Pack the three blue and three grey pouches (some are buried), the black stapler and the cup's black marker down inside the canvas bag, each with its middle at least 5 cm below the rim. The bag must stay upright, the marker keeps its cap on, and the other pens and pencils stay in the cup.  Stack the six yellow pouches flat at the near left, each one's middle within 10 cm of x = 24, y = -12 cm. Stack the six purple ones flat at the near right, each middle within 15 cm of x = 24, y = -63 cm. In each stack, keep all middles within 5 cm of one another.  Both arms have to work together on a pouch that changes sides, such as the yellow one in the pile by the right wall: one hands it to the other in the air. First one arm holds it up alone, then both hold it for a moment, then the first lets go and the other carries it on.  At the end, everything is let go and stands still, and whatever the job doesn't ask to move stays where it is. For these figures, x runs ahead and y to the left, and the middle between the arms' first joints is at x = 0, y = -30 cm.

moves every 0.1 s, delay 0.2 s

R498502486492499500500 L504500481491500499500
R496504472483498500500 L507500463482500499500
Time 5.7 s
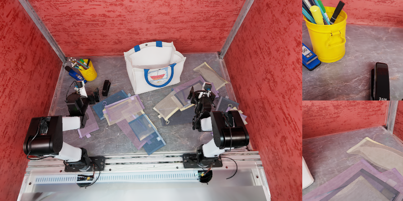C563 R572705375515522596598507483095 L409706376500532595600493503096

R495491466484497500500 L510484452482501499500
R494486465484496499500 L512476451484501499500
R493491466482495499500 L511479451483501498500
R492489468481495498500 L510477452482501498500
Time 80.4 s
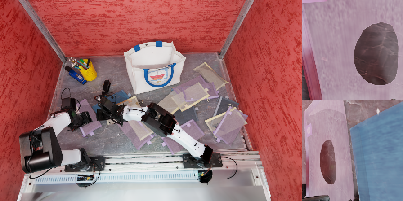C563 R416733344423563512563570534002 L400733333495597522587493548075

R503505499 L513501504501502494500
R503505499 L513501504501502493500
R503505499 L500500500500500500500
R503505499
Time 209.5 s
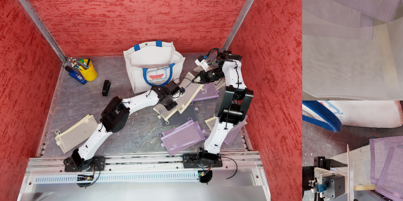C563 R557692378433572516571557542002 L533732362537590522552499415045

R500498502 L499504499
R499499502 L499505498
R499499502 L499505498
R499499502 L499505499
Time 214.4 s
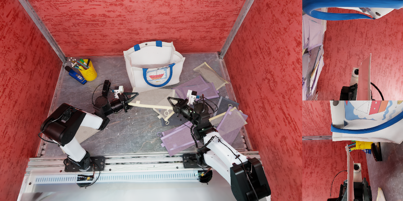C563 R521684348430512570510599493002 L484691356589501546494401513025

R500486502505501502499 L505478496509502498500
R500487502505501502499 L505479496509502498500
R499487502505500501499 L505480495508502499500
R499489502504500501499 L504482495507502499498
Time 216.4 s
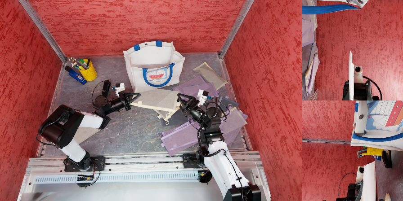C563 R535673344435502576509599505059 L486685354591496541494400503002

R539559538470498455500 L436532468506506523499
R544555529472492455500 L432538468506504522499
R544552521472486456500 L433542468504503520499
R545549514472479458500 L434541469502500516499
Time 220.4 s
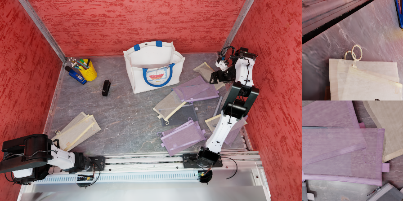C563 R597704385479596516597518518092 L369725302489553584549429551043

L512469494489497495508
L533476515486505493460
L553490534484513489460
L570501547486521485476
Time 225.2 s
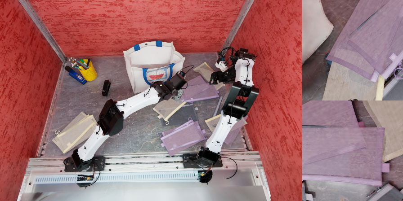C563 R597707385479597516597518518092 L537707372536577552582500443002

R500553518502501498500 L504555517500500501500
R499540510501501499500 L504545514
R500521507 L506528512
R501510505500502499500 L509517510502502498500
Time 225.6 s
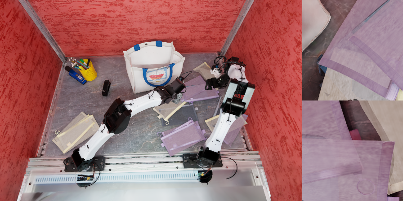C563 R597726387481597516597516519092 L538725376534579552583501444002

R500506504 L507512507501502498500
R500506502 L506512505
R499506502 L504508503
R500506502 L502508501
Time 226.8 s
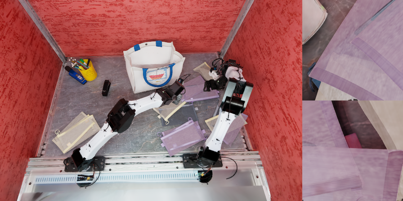C563 R597730388482597515597516517092 L540732379536577554583500444002

L498507497
L498507497
L498507497
L498507497
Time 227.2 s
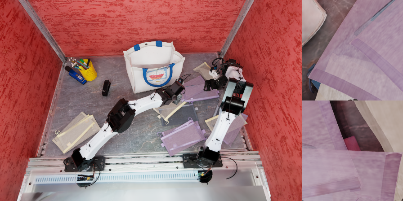C563 R597730389482597516597516518092 L540732380536576553583500444002

L498506497
L498506497
L498506497
L498506497
L498506497
L498506497
L498506497
L498506497
R500501500 L498505498
R499505500 L498505498
R499507500 L498506497
R500508500 L498505498
R489510496 L498505498
R479512493 L498506498
R470513490 L498505498
R467507490 L498505498
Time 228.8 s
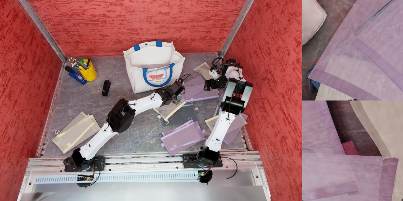C563 R596731389483597517597514518092 L540732380536576553583500444002

R470507489498500503500 L498505498
R474506488498501504500 L498505498
R478505489498501504500 L498506497
R479505489497501504500 L498506497
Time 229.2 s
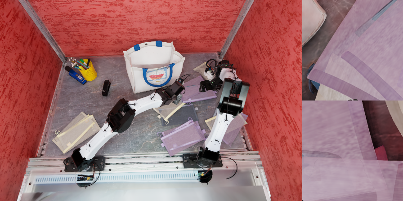C563 R590732389485597519597512519092 L540732380536576554583500444002

R479505489497500504500 L498506497
R482507489497500504500 L497506498
R482507488497501505500 L497506498
R481506488497501505500 L497506497
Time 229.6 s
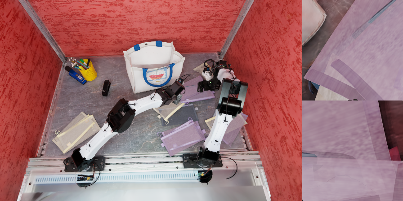C563 R586732389484597519597512519092 L540732380536576554583500444002

R479506487496500506500 L498505497
R480506488496500506500 L498505497
R482506488496500506500 L497505497
R482506488496499505500 L497505498
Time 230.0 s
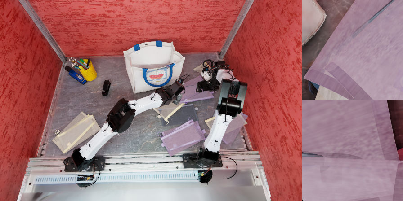C563 R585732389484597520598512518092 L540732380536576554583500444002

R482506488496499505500 L497505498
R483506487496499505500 L497505497
R500500500500500500500 L498505497
L498506497
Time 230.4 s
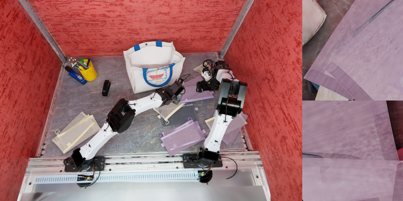C563 R585732389484597521598512518092 L540732380536576554583500444002

L497506497
L497505498
L497505497
L498505497
L497505497
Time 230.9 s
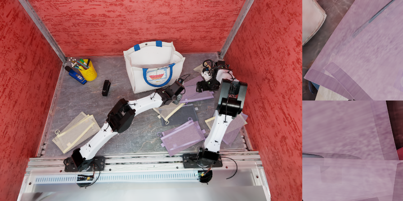C563 R585732389484597521598512517092 L540732380536576554583500444002

L498506497
R499502500 L497505498
R499502500 L498505497
L497505497
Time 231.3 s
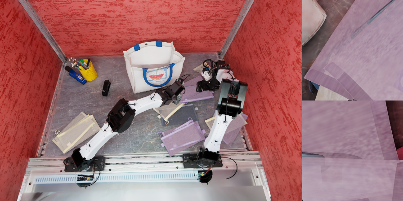C563 R585732389484597520598512517092 L540732380536576554583500444002

L498505497
L497505497
L497505497
R494498501501499502500 L497505497
R490495502502498503500 L497505497
R488486503509497508500 L497506497
R485476504515496513500 L497505497
R484463500519500520485 L498505497
R484449498521504526485 L497506497
R479441495517505529479 L497505497
R472440492512504531487 L498505497
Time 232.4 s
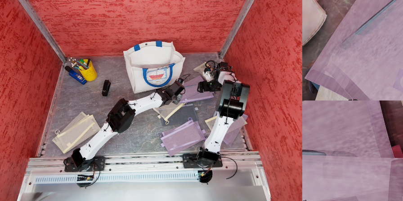C563 R586727388477592531597518516078 L540732380536576554583500444002

R467443489506497532480 L498506497
R462448483500490532486 L497506497
R460453481493490531480 L498505497
R458461479488492529487 L498506497
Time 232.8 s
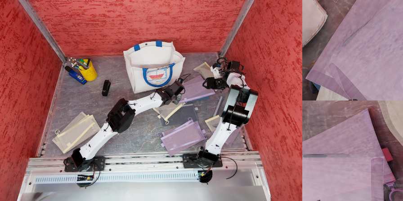C563 R586714388465584542594532515057 L540732380536576554583500444002

R467472481483494518477 L498505497
R472475483481495510484 L497505497
R478476490483496504467 L497505497
R483478494485497501475 L497506497
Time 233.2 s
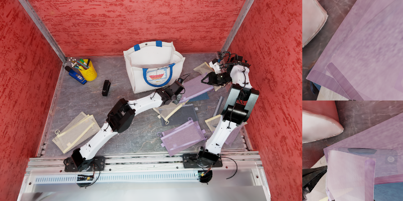C563 R575702386443577529582555516025 L540732380536576554583500444002

R489485494490499500491 L498505497
R499498495495500496500 L498506497
R499500492496501497500 L498505497
R501498493498501497500 L497505497
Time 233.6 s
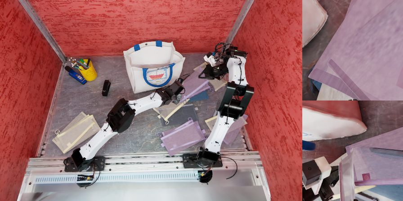C563 R568694388440577521580558517002 L540732380536576554583500444002

R503499493498501497499 L497506497
R503499493498501497499 L497505497
R503499493498501497499 L497506497
R503499493498501497499 L498505497
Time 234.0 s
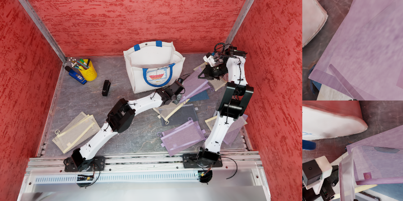C563 R568695388439577520580558516002 L540732380536576554583500444002

R504499493498501497499 L498505497
R504499493499501497499 L498505497
R503498493499501497499 L497505497
R503498495 L498505497
R503499498 L497506497
R503500500 L497505497
R502500500 L497505497
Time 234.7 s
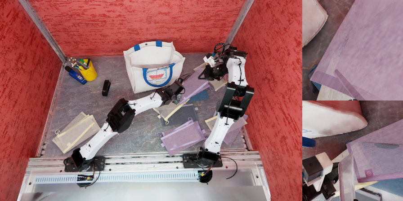C563 R568694386441578520581557515002 L540732380536576554583500444002

R502500500 L498505497
R502500501 L498506497
R502501501 L498505497
R501501501 L497505497
L497505497
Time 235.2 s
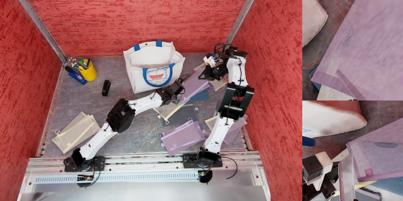C563 R568694385441578520581557515002 L540732380536576554583500444002

L497505497
L498505497
L498505497
L497505497
L497505497
L497505497
R503501500499500500499 L493496494497500504500
R505501499498499501499 L489488491495500506500
R506494497 L487463494498501507500
R506487496 L485441496499501508500
R505479490 L493419480510510513500
R501471485500499504499 L505399466521519515500
R497470478502498505499 L510396464526530512500
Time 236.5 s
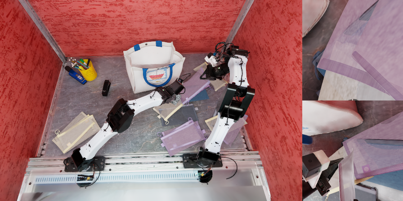C563 R570692384444581519583554515002 L536731377529583548581505442002

R494468474505497506499 L515395465526538506500
R491477467507494512499 L490415494522532504500
R488491461507492518499 L466435524519522503500
R486508453505492526499 L469446534515509499500
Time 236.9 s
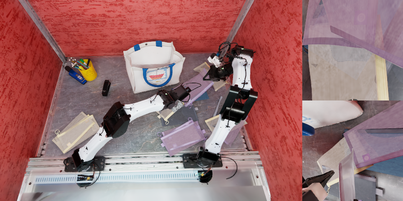C563 R572687378445582518583553515002 L535720361527585546555525421002

R483516448505493530499 L485447531513502493500
R480514446506497532499 L509441519513500488500
R478509446508500532499 L518440508513501487500
R477506447508504531499 L519438508512501487500
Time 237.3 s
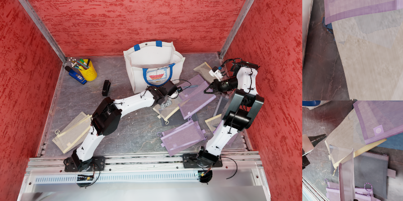C563 R571697356429569510570570515002 L521721367522587545544533416002

R476506448506506529499 L517438510512500487500
R476505449504507526499 L515438511512500487500
R478503452504506523499 L515438511512500487500
R481500458504505519499 L514441511511500487500
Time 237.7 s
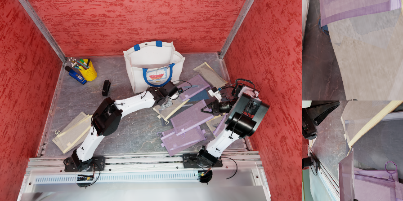C563 R565706334414550509551586510002 L522721366523586545543533416002

R484500462504504515499 L512450509509499489500
R488499472503502511499 L508465507507499493500
R492499479503502508499 L504482504504499497500
R497505493503502505499 L500497501
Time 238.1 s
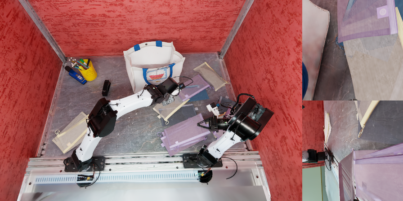C563 R561709319408538512539592508002 L526708368531580552546535418002

R499510502503504504499 L498504500
R499511507502504505499 L498504500
R499510507501504506499 L498504499
R499506507501504506499 L499504499
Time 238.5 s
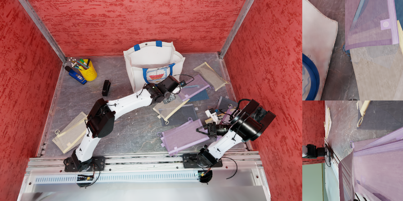C563 R559713314408537511538592509002 L527705369533577554547537420002

R500505508502504505499 L499504499
R500503508502504503499 L499504499
R501502508502504503499 L499504500
R502501508503504500519 L499504500
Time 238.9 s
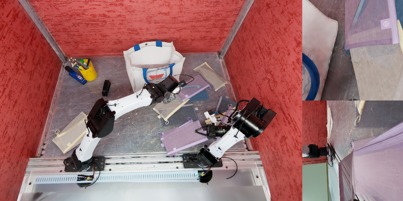C563 R559716314406534510535594507002 L526705369532578554547537420002

R504500509503504497519 L500503500
R509505510504504491533 L500503500
R514508511504504486520 L500503500
R518514512505505484515 L500503500
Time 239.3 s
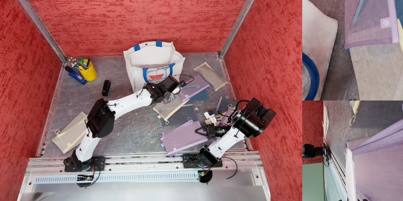C563 R560718314408538510539592510024 L526705369532578554547537420002

R520519512505505483505 L500503500
R518519510504505487500 L500503500
R516517509503504489500 L500503500
R517506508502504493500 L500503500
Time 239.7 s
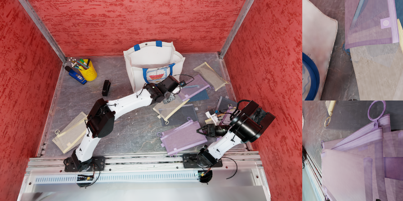C563 R565724316418556513557581516043 L526705369532578554547537420002

R519496508502504495500 L500503500
R518484509502505496500 L500503500
R518476510502505495500 L500503500
R510463509502506494508 L500503500
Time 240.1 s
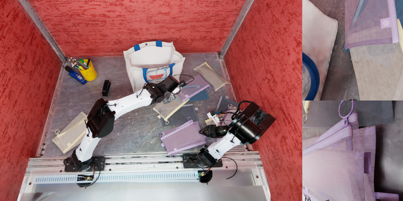C563 R571728316426565514567572516043 L526705369532578554547537420002

R503452508502507494508 L500503500
R502456534502502496540 L500503500
R503465560502497499540 L500503500
R504476579500492500524 L500502500
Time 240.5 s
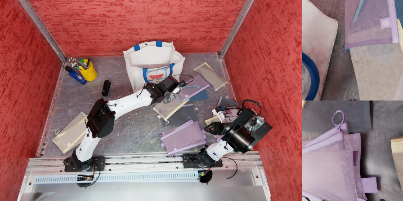C563 R578718320440577520580557519068 L526705369532578554547537420002

R503482583500493499500
R504483584502495496500
R504483584503496493500
R504485584505497492500
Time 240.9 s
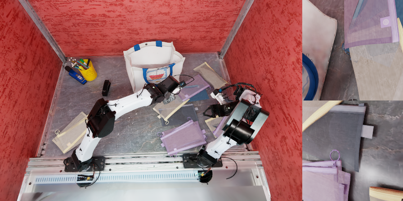C563 R581713346445583512581549533092 L526705369532578554546537419002

R504487584506498491500
R503489584508499490500
R503490585509500489500
R500490586512499490500
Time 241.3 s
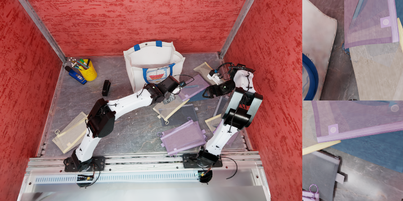C563 R583708373458589515585533542092 L526705369532578554546537419002

R497490586514499491500
R496495557510499496500
R495500529505500501500
R495503509501501504500
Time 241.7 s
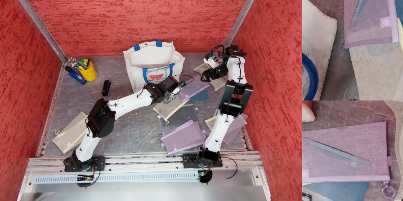C563 R584704399471592527587513548092 L526705369532578554546537419002

R496503505500501505500
R495503505500501505500
R494503505500500506500
R494502505500500506500
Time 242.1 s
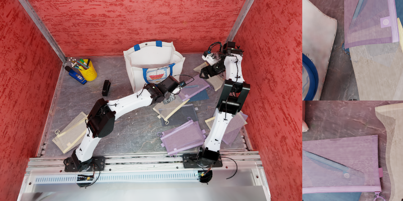C563 R583704400473592527587512548092 L526705369532578554546537419002

R494501504501500505500
R495499502501500504500
R497497501
R499498501
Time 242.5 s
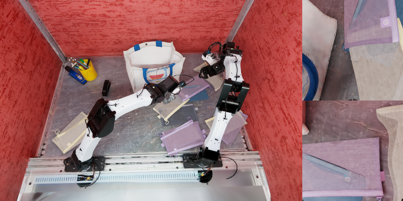C563 R582706401469591527587515548092 L526705369532578554546537419002

hold
hold
hold
hold
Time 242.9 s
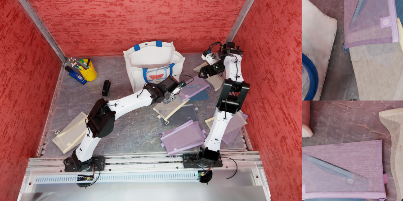C563 R582705401468591528586516548092 L526705369532578554546537419002

hold
R501521509503497498500 L508516508500498499500
R502542519505494497500 L517531516500496499500
R500562519503493498500 L523546522500495499500
R498573515500492499500 L524554524500493500500
R495561508499494499500 L520547522500494499500
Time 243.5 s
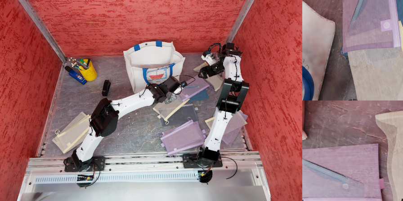C563 R583713405468590530586514549092 L531713372531578554547536420002

R493542505500495499500 L520536522502494498500
R493520503501496499500 L514521518502495497500
R493509502501496499500 L511513515503496496500
R493507499500496499500 L503511509502497498500
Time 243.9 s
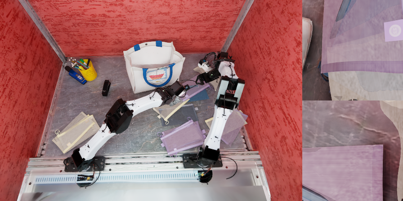C563 R583728406467591526585516551092 L536729377528580554549536421002

R494508497499497500500 L501511506501498498500
R494508497499497500500 L500508505
R494508497499497500500 L499507503
R494508497499497500500 L498508502
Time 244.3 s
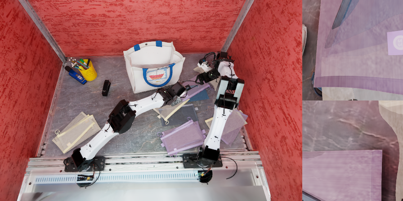C563 R583728407467591527585515551092 L538732379529578555550536421002

R494508497499497500500 L498507502
R494507497499497500500 L497508502
R495506498 L497508502
R498504499 L497507502
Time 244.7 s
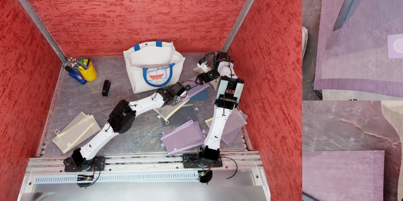C563 R582729406467591527584515552092 L539732379530578555550537422002

R500502499 L497507501
L496507500
L496507499
L496507499
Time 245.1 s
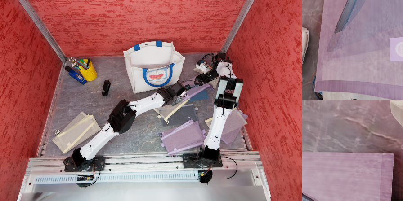C563 R581730406467591525583515554092 L539732380530577556551536422002

L496507498
L496507498
L496507498
L496506498
L496506498
L496506498
L496506498
R500502500 L496506498
R500505500 L496506498
R500507500 L496506498
R500507501 L496506498
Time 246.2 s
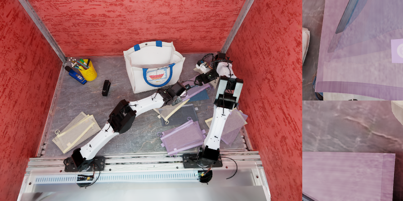C563 R581731406467591525583515554092 L539732380530577556552536423002

R494507495 L496506498
R490507489 L496506498
R490506488 L496506498
R487504487497501500500 L496506498
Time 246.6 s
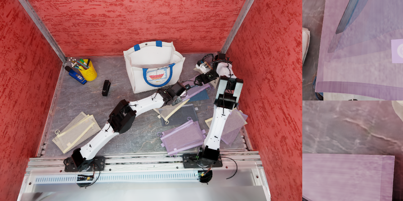C563 R581731406467590528583514554092 L539732380530577557552536423002

R485504485495501501500 L496505498
R483503483494501501500 L496506498
R484502483493501501500 L496506498
R486500484494502502500 L496506498
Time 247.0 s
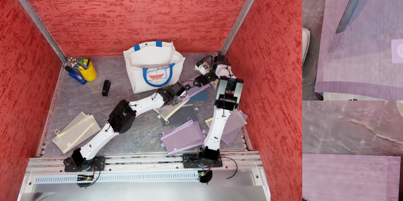C563 R579732405467590530582512556092 L539732380530577557552536423002

R486500484494502502500 L496506498
R486501483493502503500 L496506498
R486500484493502503500 L496506498
R486500484493501503500 L496506498
